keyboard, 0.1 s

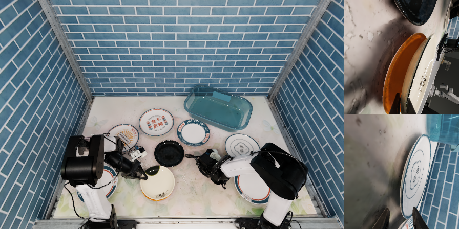R 295 849 412, 60 51 61, 37 -86 35, 30. L -123 842 331, 75 60 -26, 57 -80 -19, 5. Camera 878, 0 77 64, 100 0 0

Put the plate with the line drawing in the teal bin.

R> d4 w5 x1 L> x5
